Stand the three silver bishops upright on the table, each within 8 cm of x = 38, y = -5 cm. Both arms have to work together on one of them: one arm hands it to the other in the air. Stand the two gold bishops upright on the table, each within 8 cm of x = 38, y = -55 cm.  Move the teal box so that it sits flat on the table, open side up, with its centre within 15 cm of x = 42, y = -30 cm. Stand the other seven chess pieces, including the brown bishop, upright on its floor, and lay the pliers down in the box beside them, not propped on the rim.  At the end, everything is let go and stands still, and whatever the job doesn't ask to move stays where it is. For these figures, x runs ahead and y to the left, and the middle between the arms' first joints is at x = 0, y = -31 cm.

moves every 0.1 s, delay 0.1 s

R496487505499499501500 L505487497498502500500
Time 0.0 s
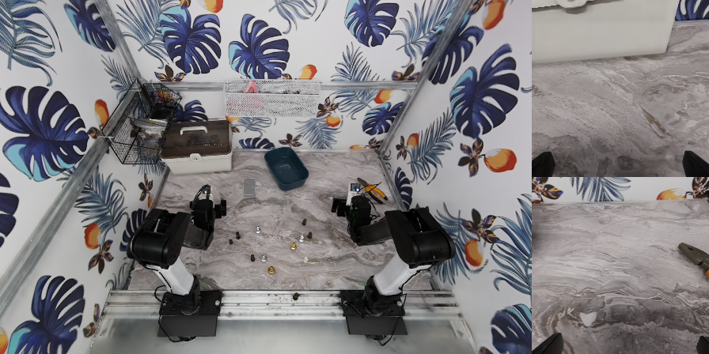C551 R586703385510543590599498490094 L440701383486537592599511511094

R492474510498497501500 L510473495496504499500
R479460527495493502495 L526465488491510498500
R468451541493490504495 L540467483486515497500
R454464550486485505478 L555490471476521498478
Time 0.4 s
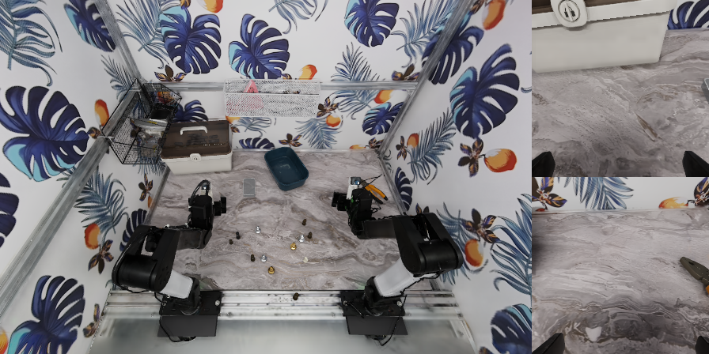C551 R582691393506543590600499493090 L445688382493538592599510504094

R447482548480482505481 L560513461467524499478
R445507547474480504469 L562525455463526502466
R444524545471479502479 L561524452463526504478
R443527544471478501479 L561517452465526506472
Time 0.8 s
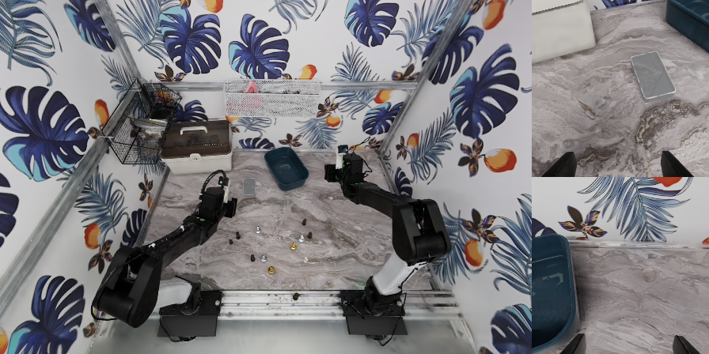C551 R569680413491551586600503509056 L463688373514559580597508477057

R442522543473478501490 L560513452467526508483
R446516538476478500494 L553513455469524510487
R450515531477479499500 L546513456472522511500
R463529515480483498500 L530519465478517509500
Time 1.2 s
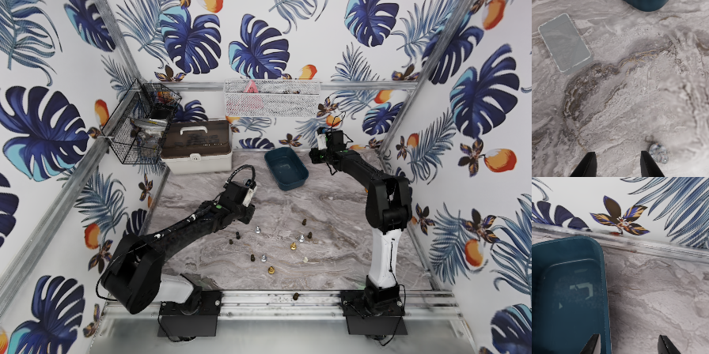C551 R550681436473566570595509529040 L487690360529582550584502446032

R474543502482487498500 L518525473484512508500
R486554487484492498500 L505529482490507506500
R491551487488495498500 L502527490495504503500
R493536491494496499500 L500521495498502501500
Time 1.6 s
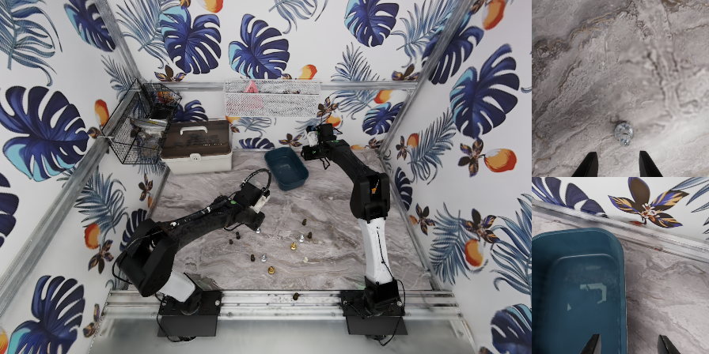C551 R545692438469575559593512535040 L491698354528589536579500439032

R493526494497496500500 L501517497
R492518497499497500500 L503509500
R492513499499497500500 L503504501
R493510499 L503502500
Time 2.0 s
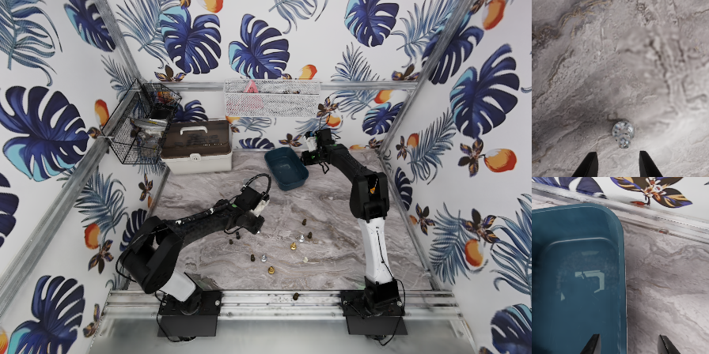C551 R545696437468576557593512535040 L491701354528589536579499439032

R493509499 L502503499
R493509498 L501503498
R493509499 L501503498
R494508499 L500503498
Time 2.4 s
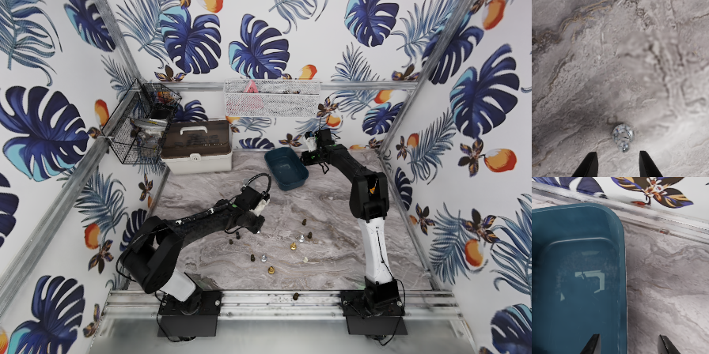C551 R545697436468576557592512536040 L491701354529589536579499439032

R495505499 L500503498
R498500500 L500502499
R500496501
R500495501
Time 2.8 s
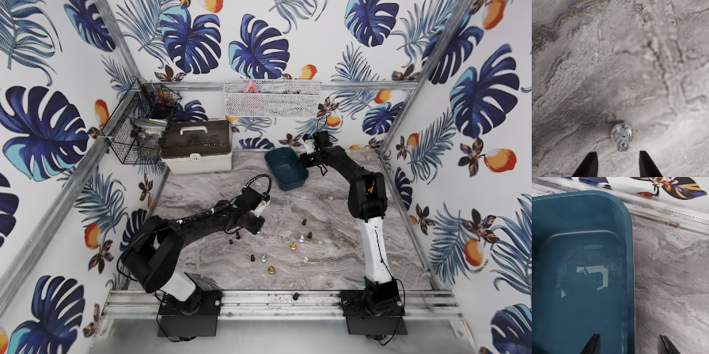C551 R544699436467577555592512538040 L491702354528589535578500438032

R500495501
R501495501
R501495501
R501495501
R501496501
R501496501
R500497501
R500497501
R501498500
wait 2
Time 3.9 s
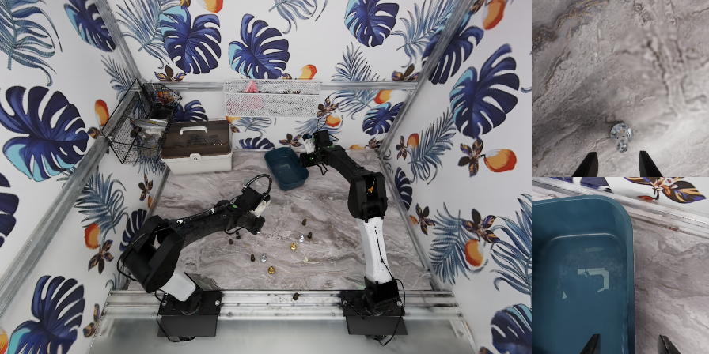C551 R543699436467576555592512538040 L491702354528589535578500438032

R498507504 L501507500
R495515509 L501515499
R491526515 L501525498
R488539517499500500500 L501531498
R489543511 L502523501
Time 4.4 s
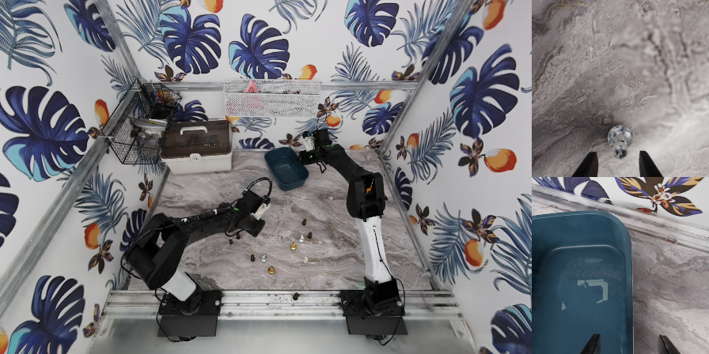C551 R542699441466574558592512538040 L491709352527590533578500437032

R491538505497500500500 L503514504
R495522502 L504504505503500498500
R497510503 L503501505502500498500
R497508503 L501501502
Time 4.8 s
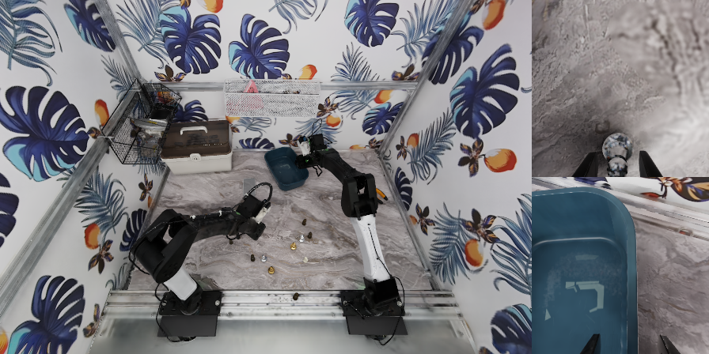C551 R540707442466575556591512539040 L492712353529589535578500437032

R498509502
R498510501 L499502500
R498511501 L498502499
R498512499 L498502499
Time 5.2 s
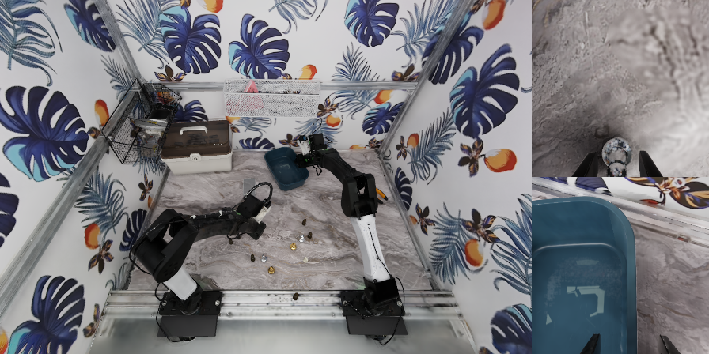C551 R540706443466575557591512539040 L492712353529589535578499437032

R498512499 L498502499
R499507499498500499460 L499501500500500500469
R500502500499500499460 L500500500500500500469
R501499500500500499482 L500500500500500500487
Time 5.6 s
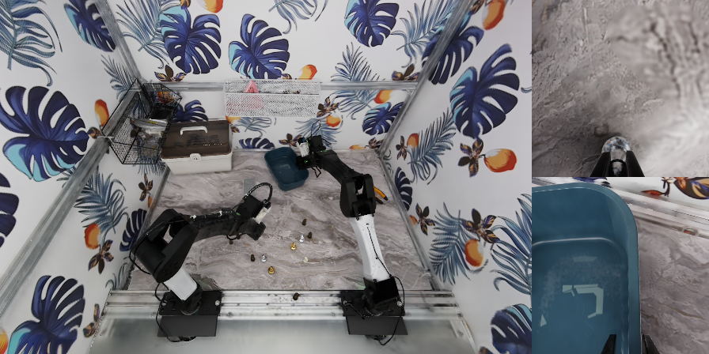C551 R539710443466576556591513539004 L492713353529589535578499437010

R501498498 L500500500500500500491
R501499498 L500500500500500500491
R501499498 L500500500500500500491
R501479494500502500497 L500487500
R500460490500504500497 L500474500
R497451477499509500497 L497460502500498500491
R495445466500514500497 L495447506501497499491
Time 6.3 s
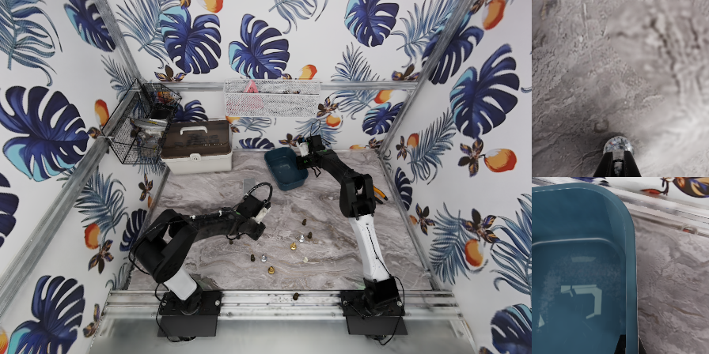C551 R540708440469578555593512535004 L491710352528590533578499437009

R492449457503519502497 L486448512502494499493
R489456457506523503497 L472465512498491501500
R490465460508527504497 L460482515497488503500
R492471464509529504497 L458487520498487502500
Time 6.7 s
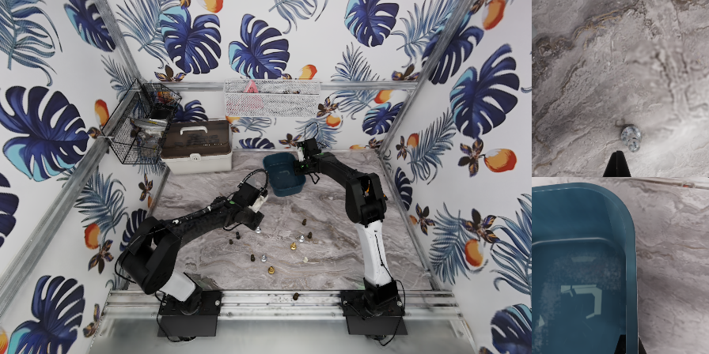C551 R535702422481582554598510519004 L486698358526589537582499443000

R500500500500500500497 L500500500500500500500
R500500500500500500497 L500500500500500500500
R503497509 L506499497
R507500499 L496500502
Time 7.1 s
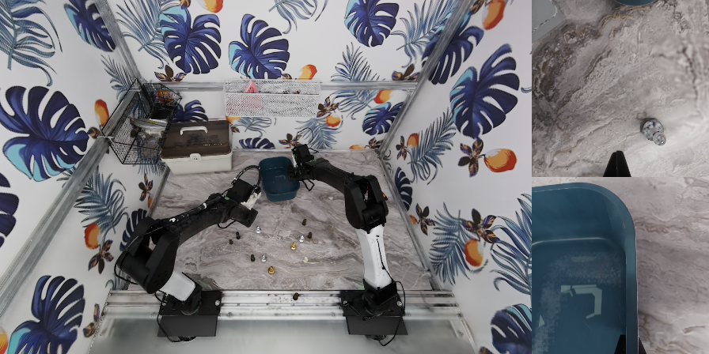C551 R532703417484582555598510515004 L484698359525590536584499445000

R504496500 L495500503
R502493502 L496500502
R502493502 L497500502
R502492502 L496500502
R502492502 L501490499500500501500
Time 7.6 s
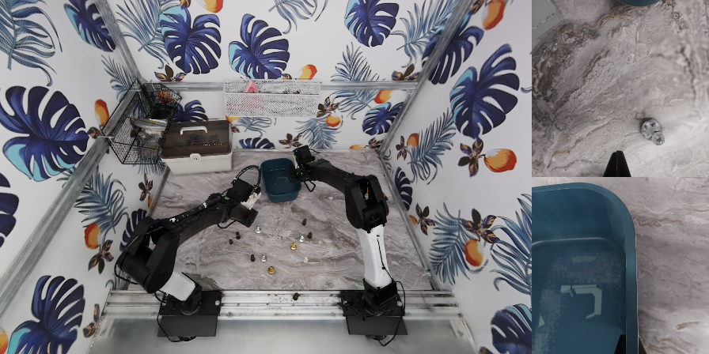C551 R533705417485583553599509514004 L483698359525590536584498446000

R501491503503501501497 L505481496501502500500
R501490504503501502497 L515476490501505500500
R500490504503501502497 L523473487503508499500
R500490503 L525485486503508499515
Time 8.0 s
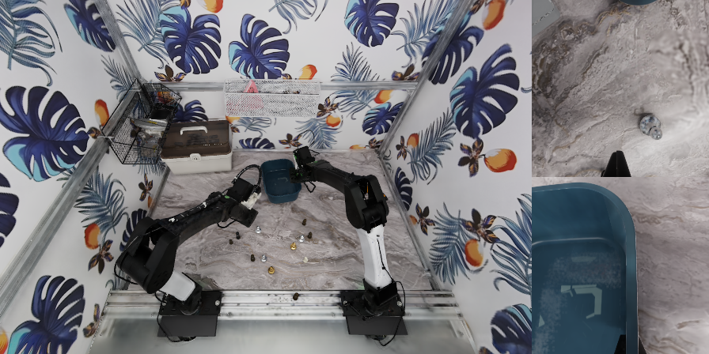C551 R533705417485583554599509514004 L486696357525591534582499443000

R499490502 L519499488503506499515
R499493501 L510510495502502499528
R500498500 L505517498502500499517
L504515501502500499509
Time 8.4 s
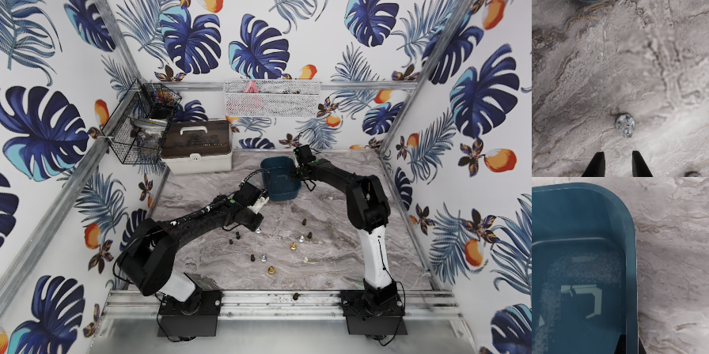C551 R533702417484581556599510514004 L489699353527590533578499438031

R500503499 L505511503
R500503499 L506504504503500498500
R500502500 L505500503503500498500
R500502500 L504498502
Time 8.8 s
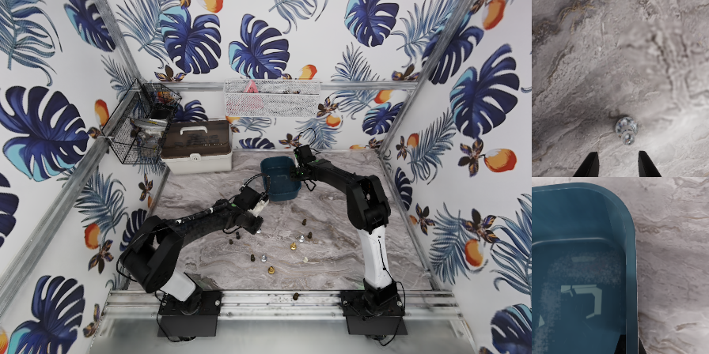C551 R533702417484581556599510514004 L490702354528590534578499438031

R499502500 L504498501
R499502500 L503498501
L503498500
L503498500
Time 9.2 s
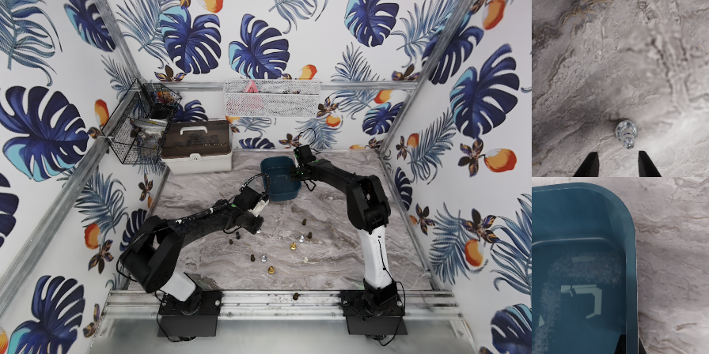C551 R533702417484581556599510514004 L490702354528589535578499438031

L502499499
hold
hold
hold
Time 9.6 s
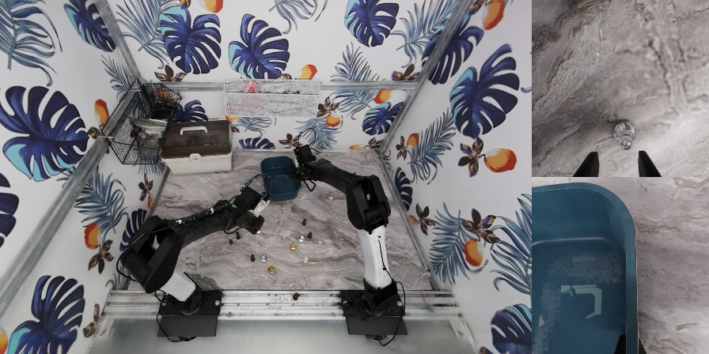C551 R533702417484581556599510514004 L491702354529589535578500438031

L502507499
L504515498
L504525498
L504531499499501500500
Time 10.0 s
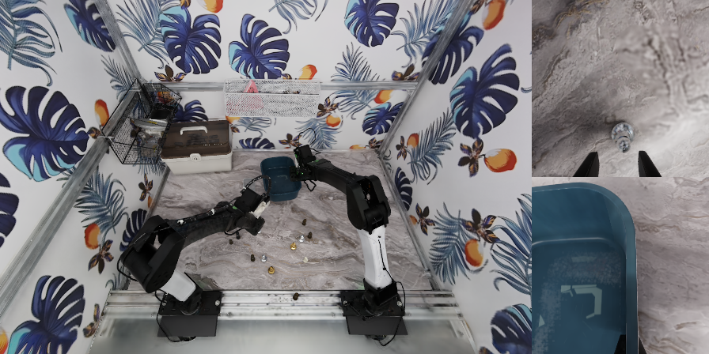C551 R533702417484581556599510514004 L491705353528589535578499438031

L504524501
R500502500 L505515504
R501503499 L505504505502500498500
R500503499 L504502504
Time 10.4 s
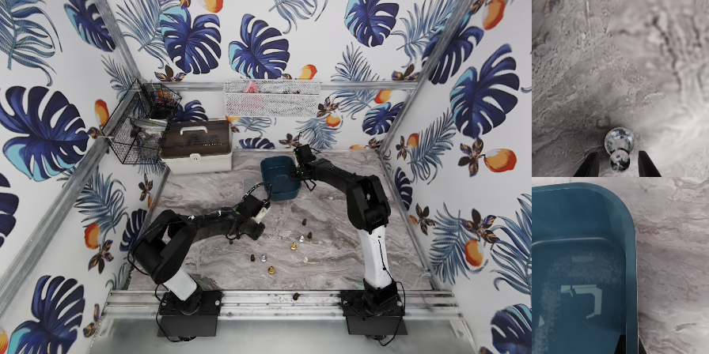C551 R533702417484581556599510514004 L491712353528590534578499438031

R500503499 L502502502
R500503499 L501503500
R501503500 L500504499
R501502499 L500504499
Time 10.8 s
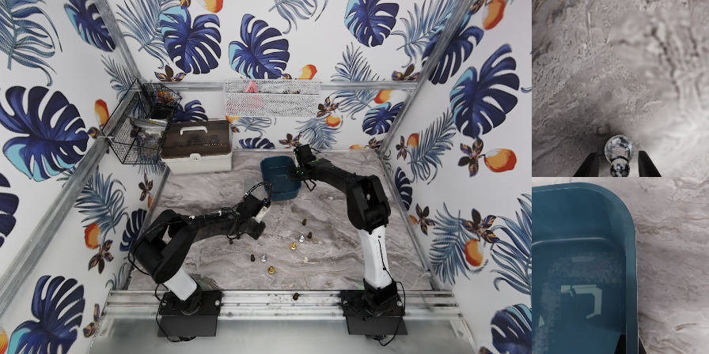C551 R533702417484581556599510514004 L492712353529589535578499438031

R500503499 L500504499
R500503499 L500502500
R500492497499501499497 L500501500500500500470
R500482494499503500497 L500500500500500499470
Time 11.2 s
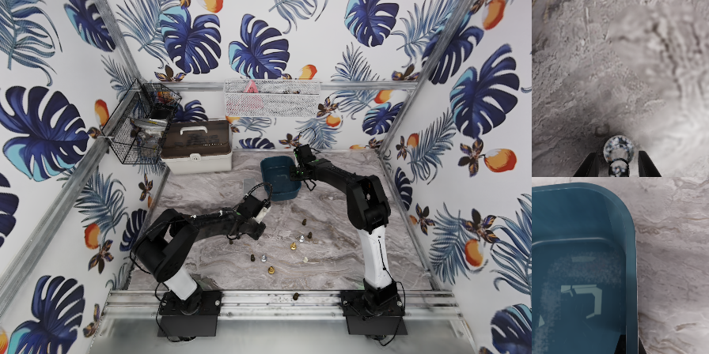C551 R533702417484581556599510514004 L492713353528589535578499438022

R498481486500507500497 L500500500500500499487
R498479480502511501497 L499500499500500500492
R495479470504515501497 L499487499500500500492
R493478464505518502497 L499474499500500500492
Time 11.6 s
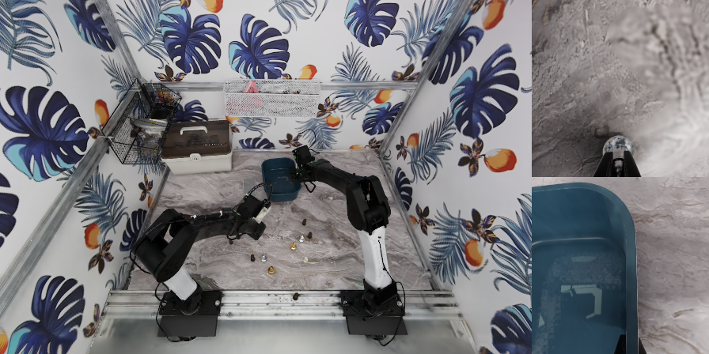C551 R533703412490584553599509505004 L492713353529589535578499438010

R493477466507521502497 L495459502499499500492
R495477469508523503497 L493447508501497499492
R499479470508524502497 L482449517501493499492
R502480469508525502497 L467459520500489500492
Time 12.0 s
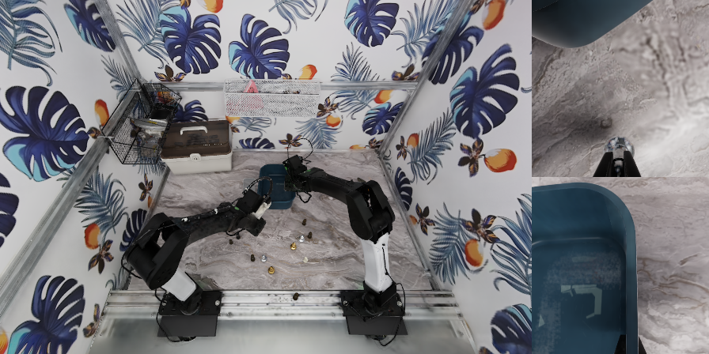C551 R529702400499583556599509489004 L491701355529588536579499439010

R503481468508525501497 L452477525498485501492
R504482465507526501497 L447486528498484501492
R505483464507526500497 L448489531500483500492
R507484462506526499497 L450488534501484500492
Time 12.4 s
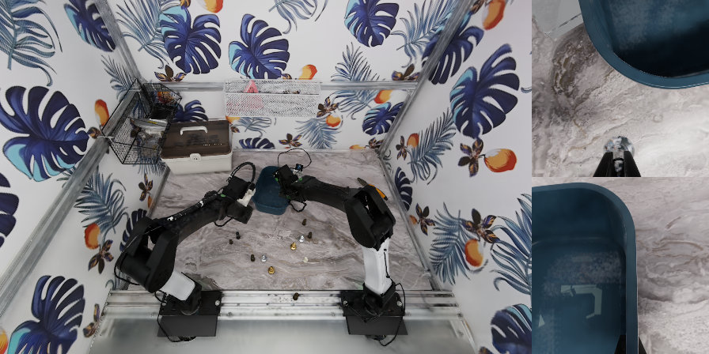C551 R526701390509581558594511469004 L474697364519590539591499457010

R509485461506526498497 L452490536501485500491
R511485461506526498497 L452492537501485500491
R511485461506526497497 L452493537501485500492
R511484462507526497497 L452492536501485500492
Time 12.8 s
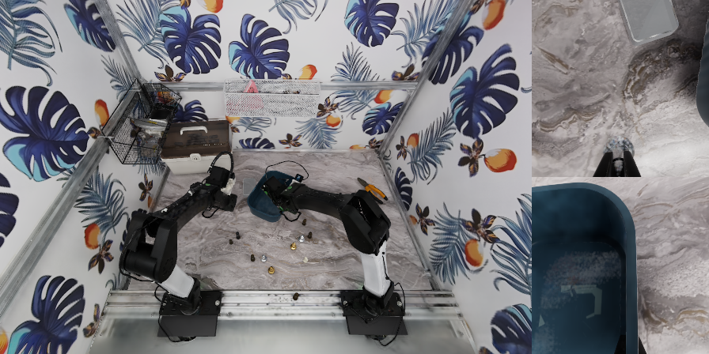C551 R524702380520580556587512452004 L460697374512590542597499475010

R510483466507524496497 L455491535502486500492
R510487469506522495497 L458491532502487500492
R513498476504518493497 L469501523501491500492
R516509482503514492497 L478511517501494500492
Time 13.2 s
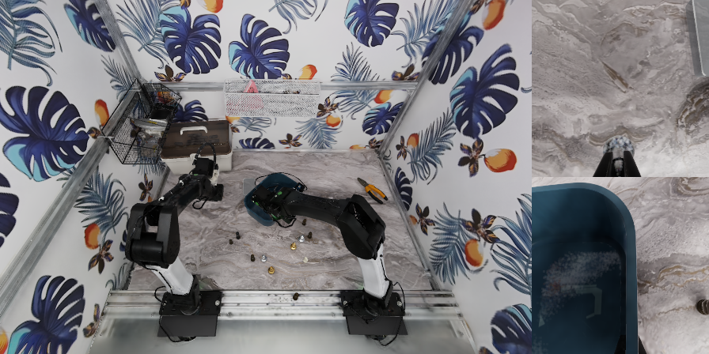C551 R522699370528579554575517436004 L446697384504590544600500491010

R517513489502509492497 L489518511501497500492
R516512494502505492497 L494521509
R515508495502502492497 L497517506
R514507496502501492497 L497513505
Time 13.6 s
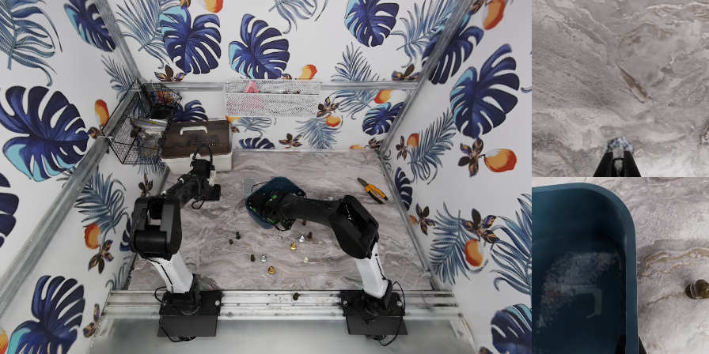C551 R523703367533579551569517429004 L442704386503590543600500494010

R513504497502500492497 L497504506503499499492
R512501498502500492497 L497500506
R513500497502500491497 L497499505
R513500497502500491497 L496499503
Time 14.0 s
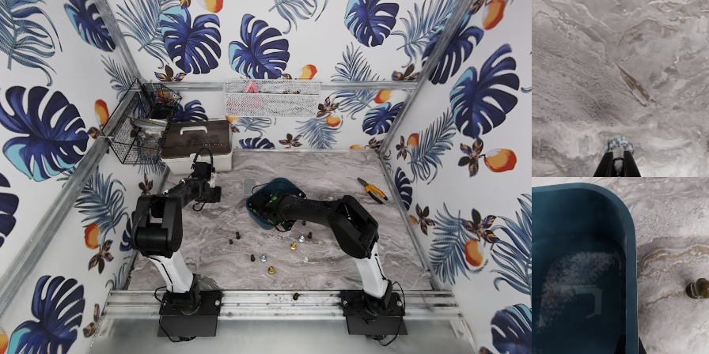C551 R523704367533579551568517429004 L442705387503589545600500494010

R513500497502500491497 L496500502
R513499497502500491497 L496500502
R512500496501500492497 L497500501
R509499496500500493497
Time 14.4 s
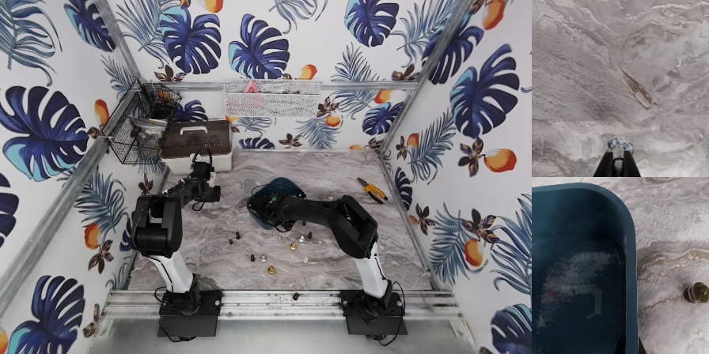C551 R524704367536577552568516429004 L442705388502589545600500495010

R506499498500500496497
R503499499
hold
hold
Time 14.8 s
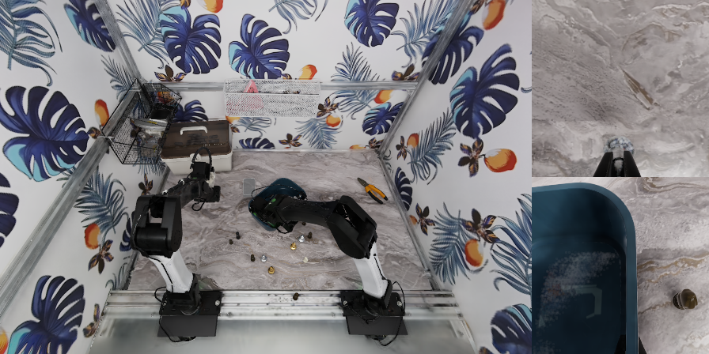C551 R526704366540575553569513429004 L441705388503589545600499495010

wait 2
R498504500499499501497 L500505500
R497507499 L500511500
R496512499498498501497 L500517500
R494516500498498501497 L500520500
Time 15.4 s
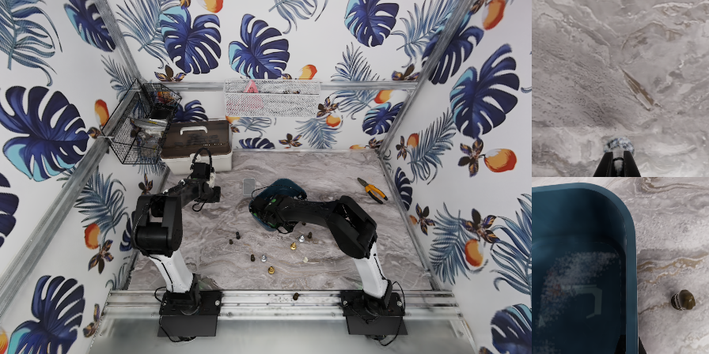C551 R526705366540575552569513429004 L441707388503589545600499495010

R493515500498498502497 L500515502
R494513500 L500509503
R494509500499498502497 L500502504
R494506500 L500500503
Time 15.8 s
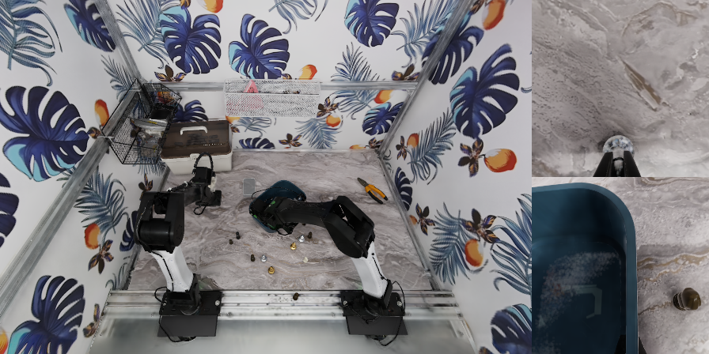C551 R526708366540575552569512429004 L441712387503590544600499495010

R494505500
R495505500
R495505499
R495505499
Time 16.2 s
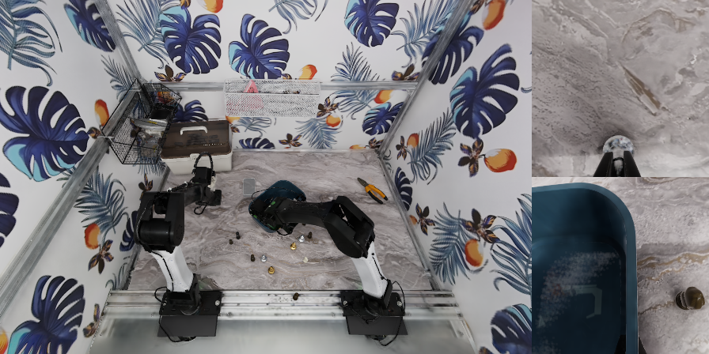C551 R526708366539575553570513429004 L441712388503589545600499495010

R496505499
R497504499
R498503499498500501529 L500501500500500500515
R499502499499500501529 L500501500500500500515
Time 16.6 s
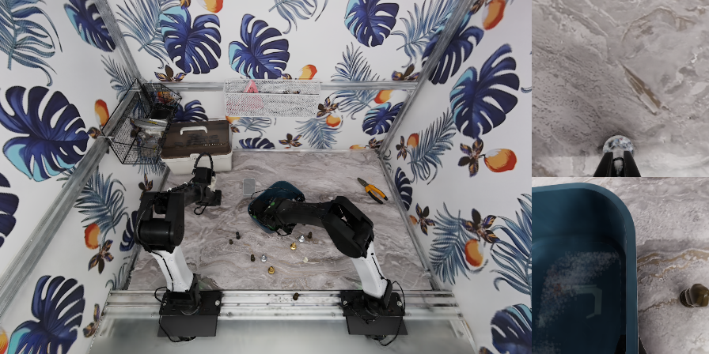C551 R525709366538576553570513430008 L441712388503589545600499495011

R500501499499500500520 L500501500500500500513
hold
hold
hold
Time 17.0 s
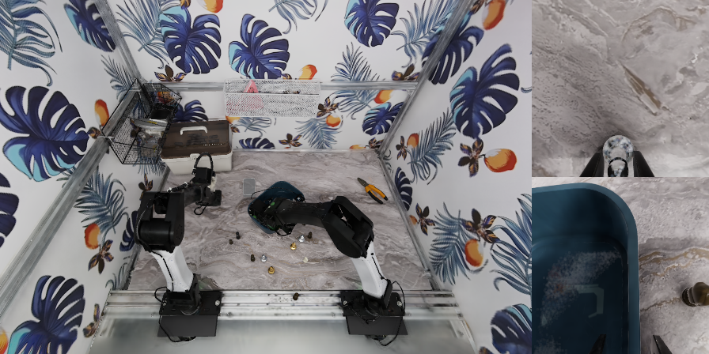C551 R524709366538576553570513430031 L441713388503589545600499495024

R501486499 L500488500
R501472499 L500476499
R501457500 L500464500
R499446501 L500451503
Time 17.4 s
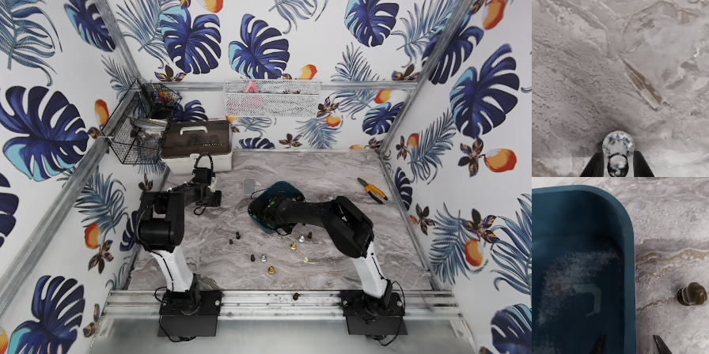C551 R525708366539576551571511430031 L441712387503590543600499495024

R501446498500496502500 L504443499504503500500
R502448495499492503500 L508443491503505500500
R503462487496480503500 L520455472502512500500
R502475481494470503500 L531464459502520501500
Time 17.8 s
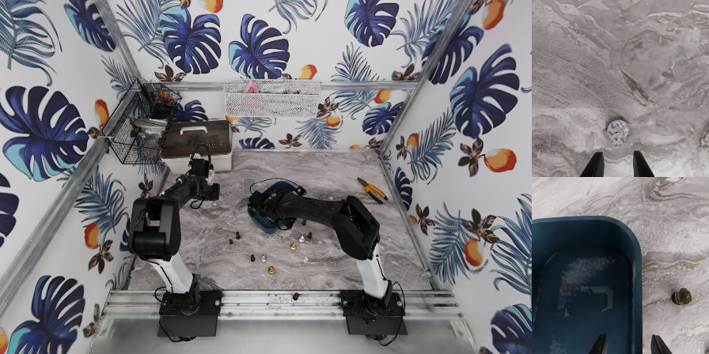C551 R524696366536577552573511433031 L442699387504589546600499495024

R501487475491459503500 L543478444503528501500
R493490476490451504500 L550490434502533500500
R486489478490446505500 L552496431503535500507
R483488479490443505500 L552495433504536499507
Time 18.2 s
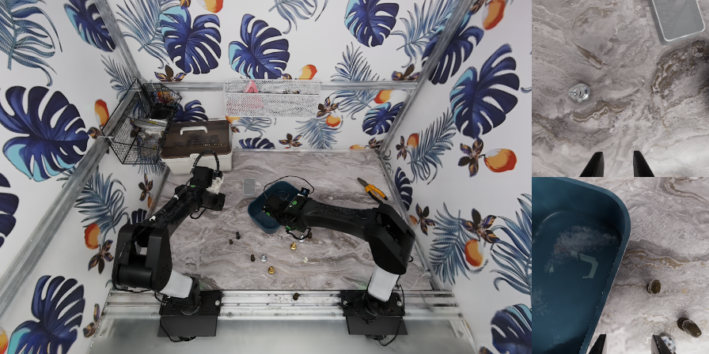C551 R528694354514585551595502470031 L455694367517588545594499467027

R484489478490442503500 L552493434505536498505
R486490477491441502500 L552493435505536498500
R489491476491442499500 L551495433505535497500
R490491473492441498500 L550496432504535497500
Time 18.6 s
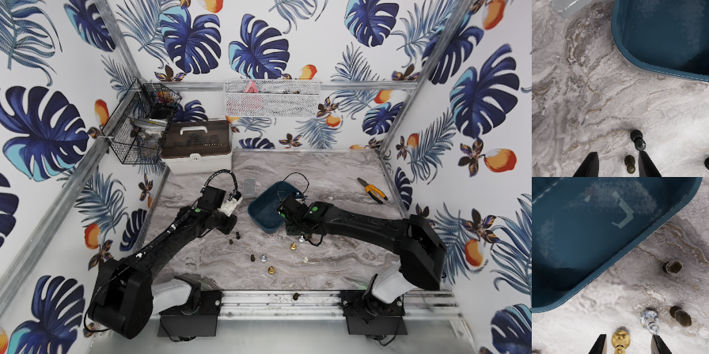C551 R527694345490592539597500524031 L472693346535585540576499435031

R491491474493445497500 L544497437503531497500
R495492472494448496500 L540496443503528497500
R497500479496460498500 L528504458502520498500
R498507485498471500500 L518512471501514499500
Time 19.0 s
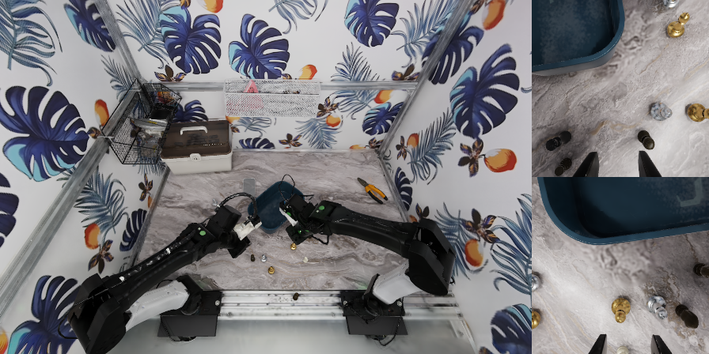C551 R525695337482596522574498567031 L486694326549583527550499414031

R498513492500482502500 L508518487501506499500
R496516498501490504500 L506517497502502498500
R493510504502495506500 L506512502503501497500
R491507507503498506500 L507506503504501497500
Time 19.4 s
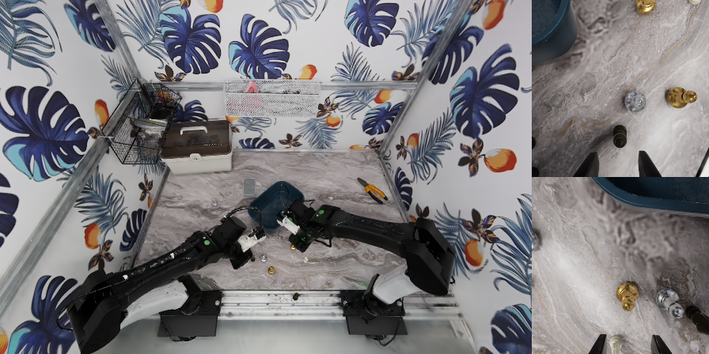C551 R527701333482597517563498578031 L486702322548585523547498412031

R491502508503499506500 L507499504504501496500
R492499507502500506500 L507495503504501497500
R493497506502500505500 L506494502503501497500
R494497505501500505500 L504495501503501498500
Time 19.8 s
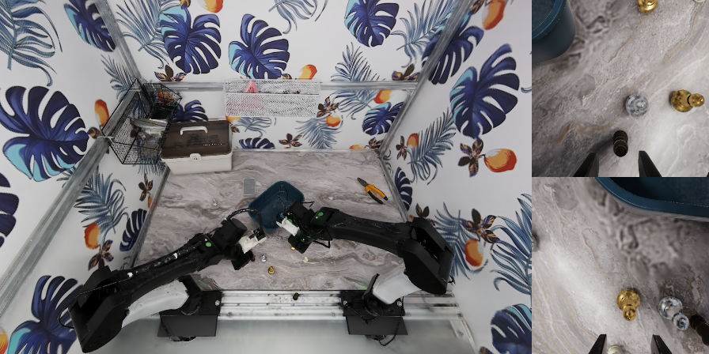C551 R526703334480596518562498578031 L487703323549583525547499412031

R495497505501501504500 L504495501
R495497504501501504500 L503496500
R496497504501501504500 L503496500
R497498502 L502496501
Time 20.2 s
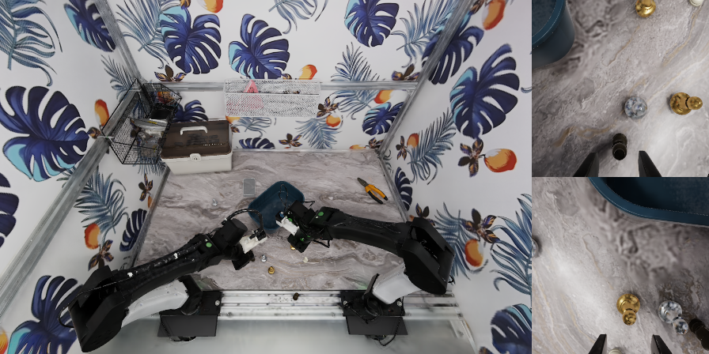C551 R525702335479596518563499578031 L487703323550583525546499411031

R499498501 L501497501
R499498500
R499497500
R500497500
